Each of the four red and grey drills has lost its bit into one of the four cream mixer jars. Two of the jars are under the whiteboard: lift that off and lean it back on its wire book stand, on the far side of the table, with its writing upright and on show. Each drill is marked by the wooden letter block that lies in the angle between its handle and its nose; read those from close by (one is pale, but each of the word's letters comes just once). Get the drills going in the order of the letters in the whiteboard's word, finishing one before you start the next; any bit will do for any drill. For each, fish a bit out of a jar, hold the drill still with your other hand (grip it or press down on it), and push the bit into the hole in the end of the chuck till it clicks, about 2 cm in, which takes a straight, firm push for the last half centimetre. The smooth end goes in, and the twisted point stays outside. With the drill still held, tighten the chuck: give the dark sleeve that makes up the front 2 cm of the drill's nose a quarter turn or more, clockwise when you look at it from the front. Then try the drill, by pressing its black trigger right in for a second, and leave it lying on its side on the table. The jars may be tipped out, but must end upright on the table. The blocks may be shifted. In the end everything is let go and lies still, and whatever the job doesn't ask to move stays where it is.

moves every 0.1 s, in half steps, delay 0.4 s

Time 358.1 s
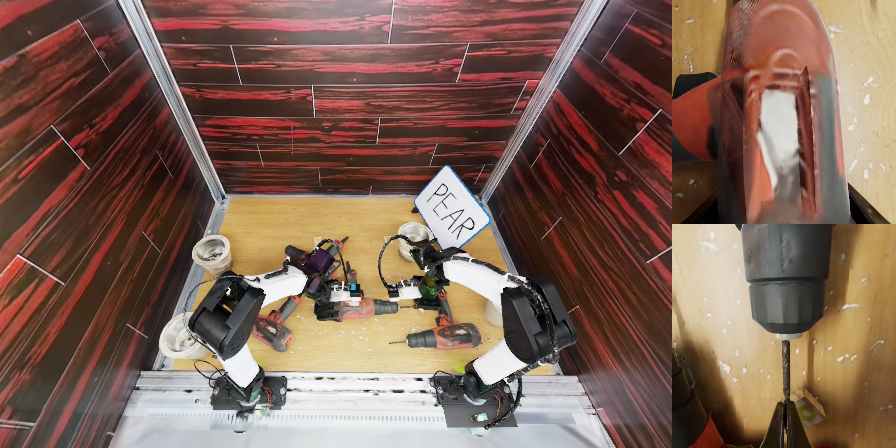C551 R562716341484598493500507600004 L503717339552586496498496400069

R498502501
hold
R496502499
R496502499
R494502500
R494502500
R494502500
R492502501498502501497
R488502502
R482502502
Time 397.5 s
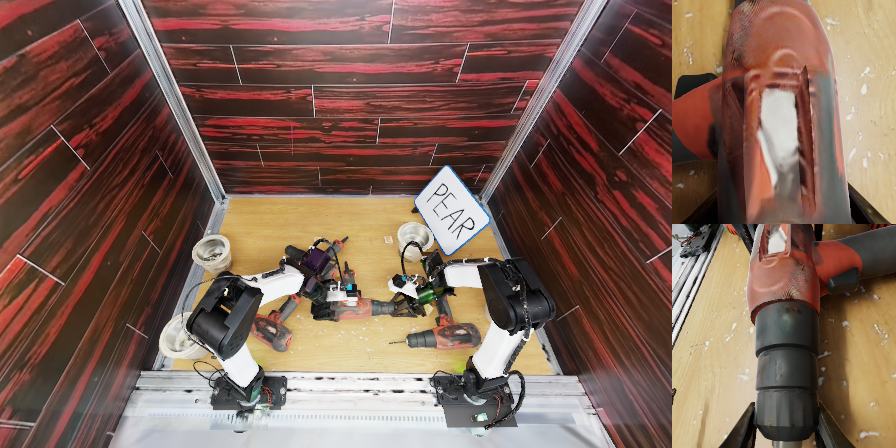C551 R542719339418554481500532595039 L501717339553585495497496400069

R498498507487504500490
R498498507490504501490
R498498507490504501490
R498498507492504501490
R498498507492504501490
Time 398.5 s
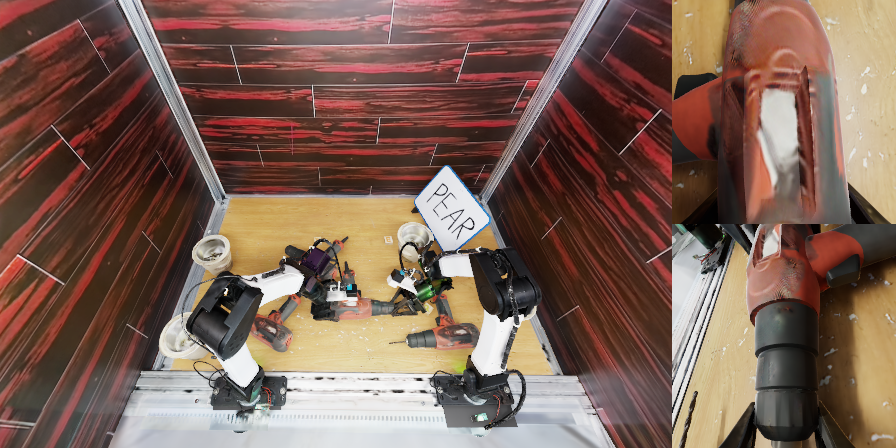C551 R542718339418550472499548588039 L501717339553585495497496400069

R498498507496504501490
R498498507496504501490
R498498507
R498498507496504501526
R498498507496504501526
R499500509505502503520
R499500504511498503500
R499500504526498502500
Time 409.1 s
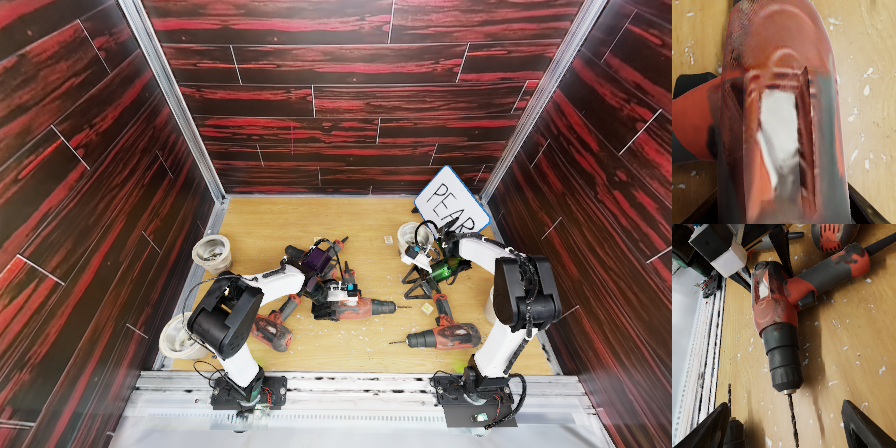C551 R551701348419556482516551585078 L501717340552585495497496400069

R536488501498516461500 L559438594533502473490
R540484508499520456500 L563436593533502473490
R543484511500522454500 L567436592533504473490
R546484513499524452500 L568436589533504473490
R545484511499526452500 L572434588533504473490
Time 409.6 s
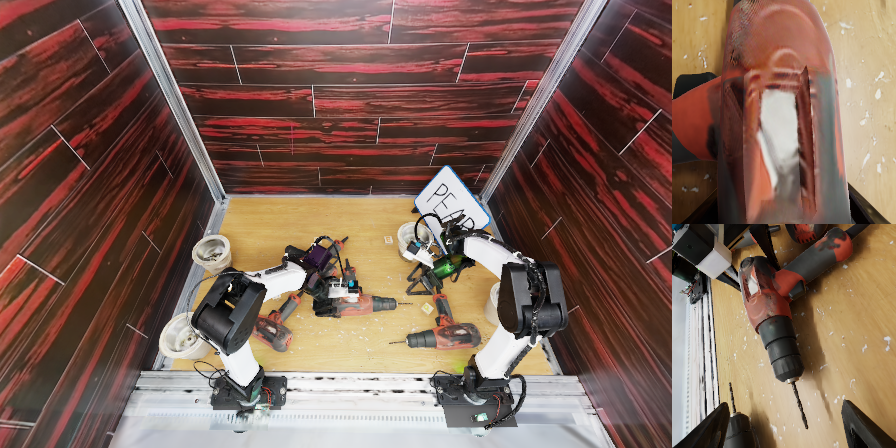C551 R554699350424563486529552580078 L502717342553585496497496400069

R545484511501526449500 L574434588533506471490
R547484508501526449500 L578432586533506471490
R547484508501526449500 L577432585531506471490
R544484507501526449500 L581430583531506471490
R545482504499526450500 L583430583531506471490
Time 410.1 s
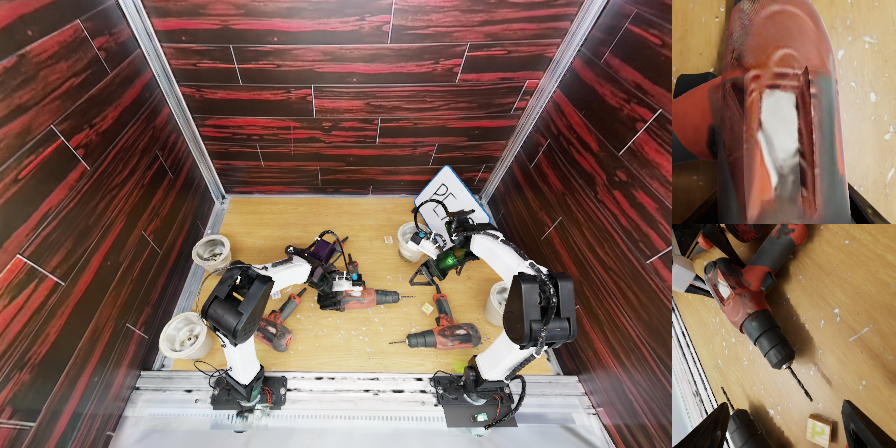C551 R560695356439579499559546566078 L505717348553585496499496400069

R547480502498526448500 L585430582531506471490
R548480499498526448500 L585430582530506469490
R550482499498526448500 L585428582530506469490
R552484498498526448500 L587428581530506469490
R552486498496526447500 L590428578530506469490
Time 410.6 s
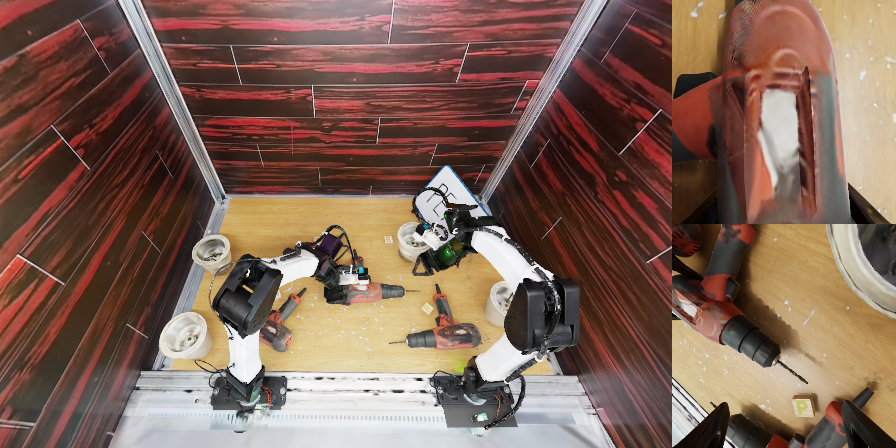C551 R566693361459591509582532547078 L510717353553585496499496400069

R552490500496526447500 L590426578530506469490
R552496500493526446500 L589426576530504469490
R554498498493526446500 L591424574530506469490
R552498500494522449500 L592424571528506470490
R548498499495518451500 L592424571529506472490
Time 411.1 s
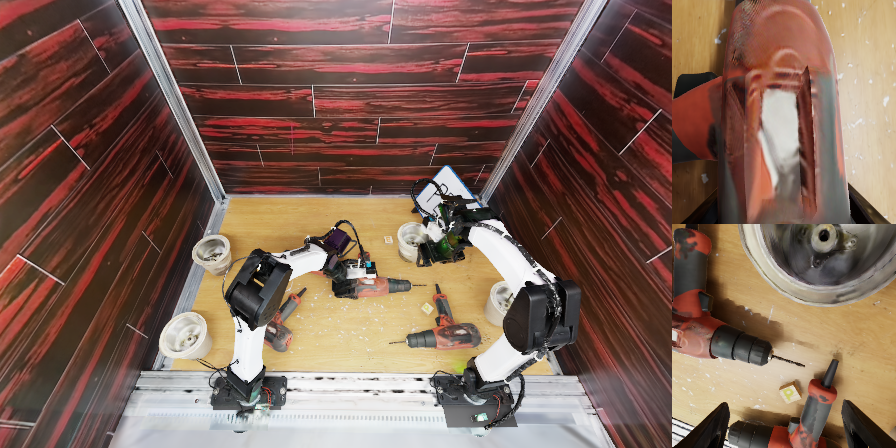C551 R571689365482597515596514524078 L516717358554584496499496400069

R541498497495510458500 L593426569527506473490
R532498496493500464500 L593428567527506473490
R529496491495492470500 L588428564527506473490
R525494488494488475500 L583428562527506473490
R522492484495484477500 L571428553527506473490
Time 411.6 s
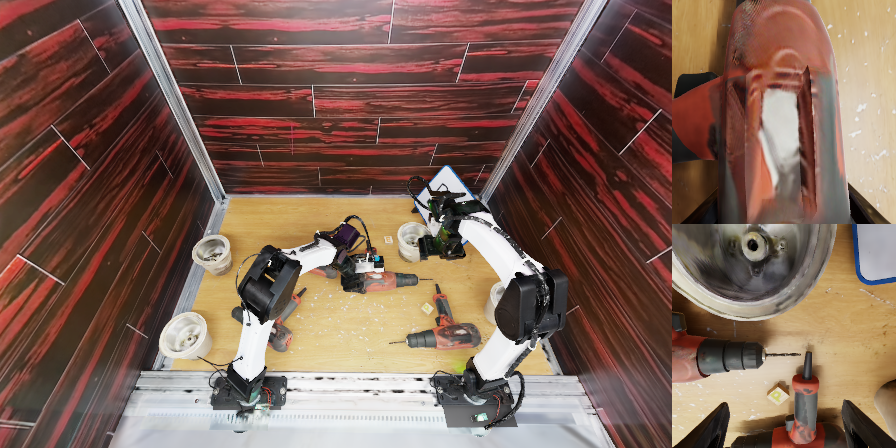C551 R576689368505599513600495500078 L523717363554584497500496400069

R519492486495482478500 L562428550527506473490
R519492486495480478500 L545444536521506481490
R517492486496480480500 L534456529517504486490
R517492488495482483500 L527466525513504489490
R517492493496484487500 L526468523513504489490
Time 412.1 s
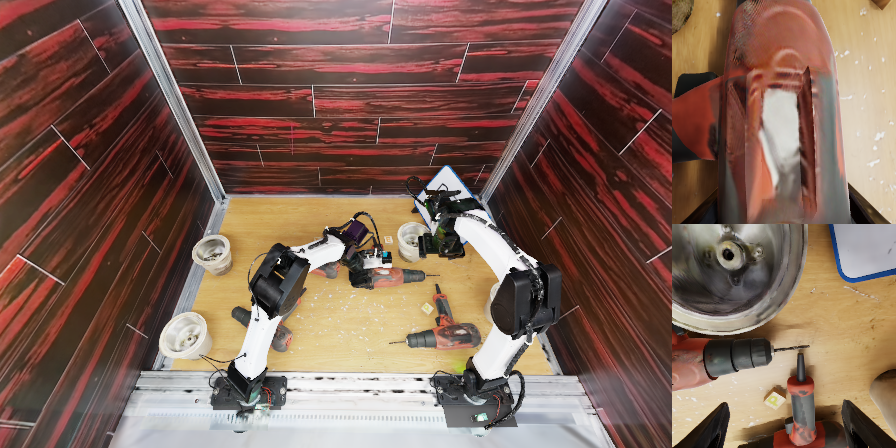C551 R577690370510599512599490493078 L529717367554584497500496400069

R511494496499488490500 L521476519510504493490
R508498498500492494500 L518482515509502495490
L512486513507502496490
L510490512506502498490
L507494508504502499490
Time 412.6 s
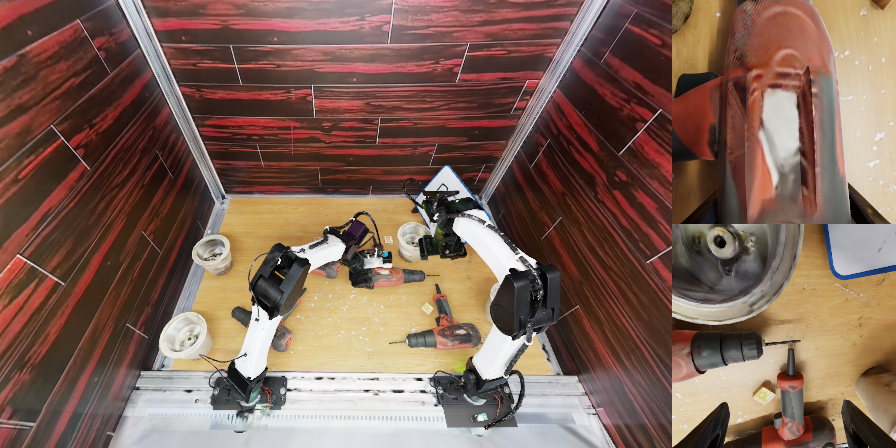C551 R579689368517598511599483499078 L529717367554584496500496400069

L504500505503502501490
L501504504501500504490
L501506502
L501504502
L501504504
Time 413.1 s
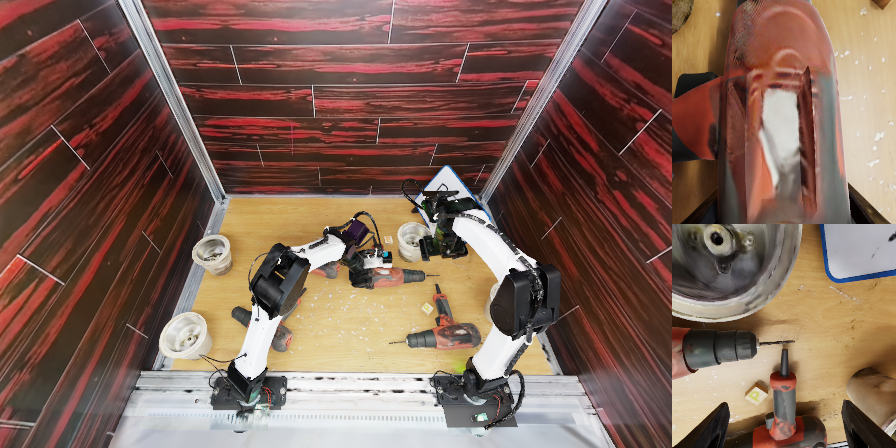C551 R580689368519598511598481502078 L529717367554584496500496400069

R498496501 L501504504
R498496501 L501504504
L501504504
L501504504
L501504504
L501504504
L501504504
L499504504
L499506503
L499506503
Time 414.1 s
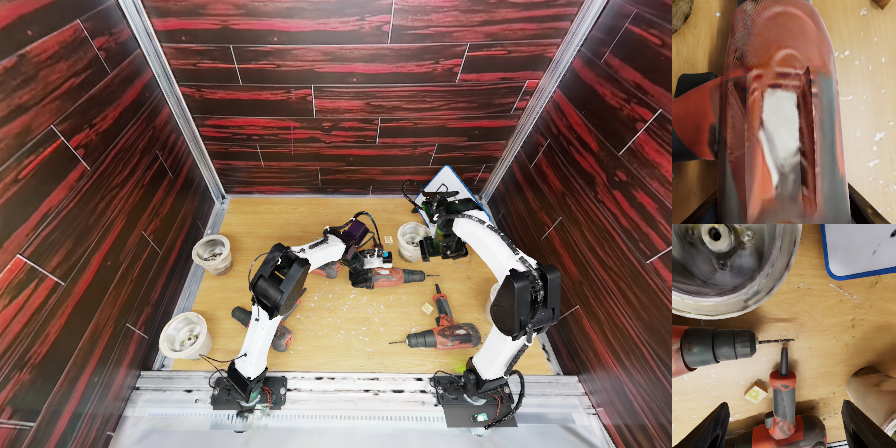C551 R580689368519598511598481502078 L529717367554584496500495400069

L499506503
L499506503
L500502500500500500516
L500498500500500500516
L500498500500500500515
hold
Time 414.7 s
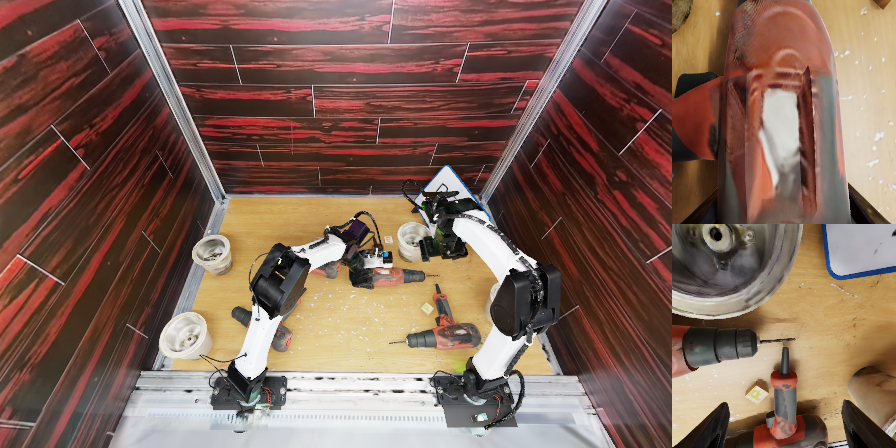C551 R580689367519598511598481502078 L529717367553585496500495400069

L496494501
L494492500498500501500
L489474497
L484458497496500501500
L482436497
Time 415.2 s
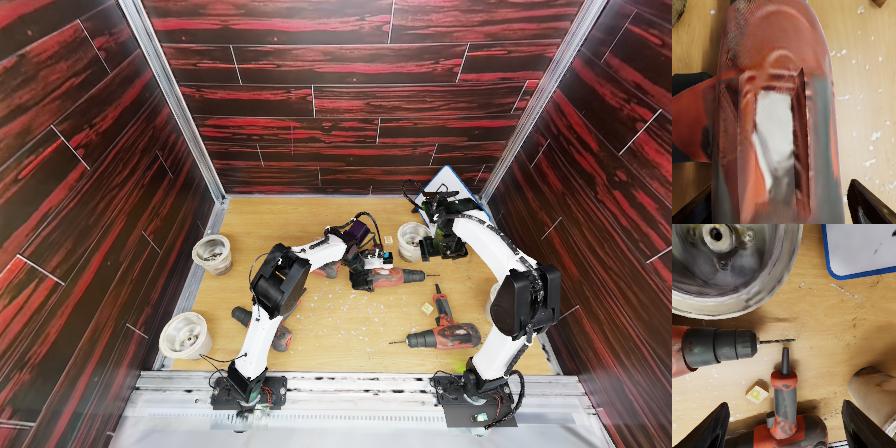C551 R580689368518598511598481502078 L529717366553585495500495400083

L480416496
L473396496501502497500
L470378497501502497500
L476394497
R497500499 L472398496503502497495
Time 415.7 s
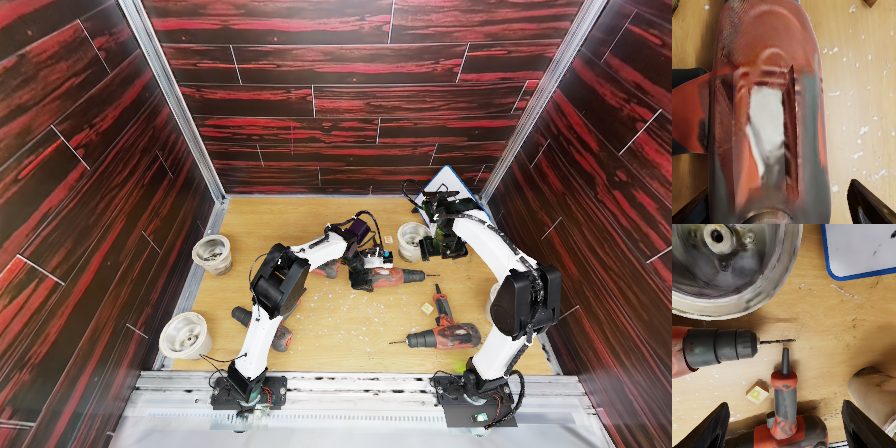C551 R580689368518598511598481502078 L528715365550586492500491400083

R496500499 L462404493502502499495
R496500499500502500500 L463410495
R485500500 L446410502506500498493
R479500500 L430412503509498501493
R475502502 L422418504509498503500
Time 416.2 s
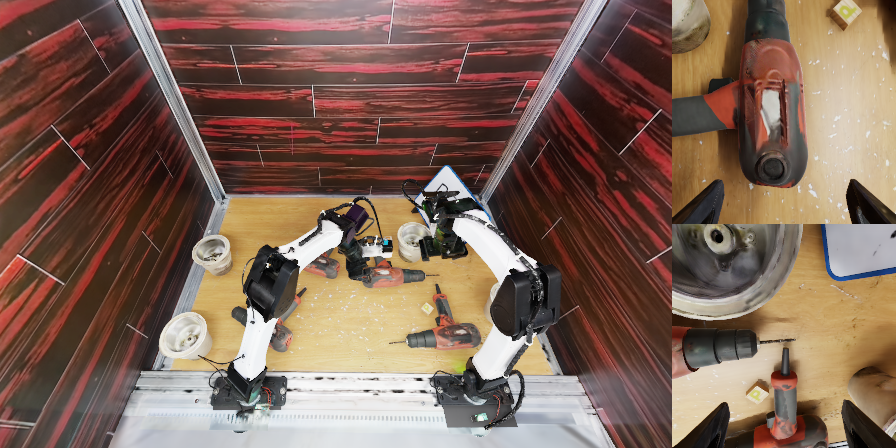C551 R580689368518598511598481502078 L525700365549587492500491400081

R471506501497502499500 L412426507510498505493
R469510501496504499500 L408436506511498507493
R466514500493504498500 L401444506509498510500
R479520498493504498500 L427454502508500506500
R479522498492504496500 L427458502509500508494
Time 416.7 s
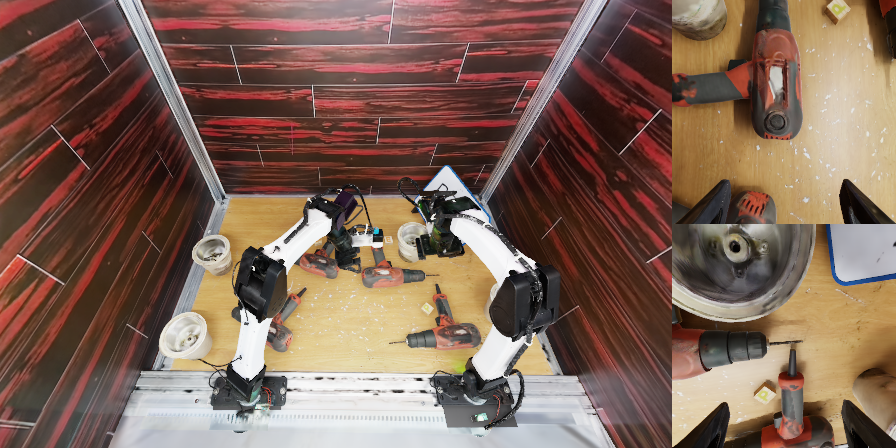C551 R576687368517597514598482501078 L515688367547588494502492400072

R475520500492504496500 L422460500509500508494
R465520503492502496500 L407458504509498510500
R475520502492502496500 L423460503511498507500
R477520501494502495500 L423462503511500507493
R477520501494502495500 L420466500509500510493
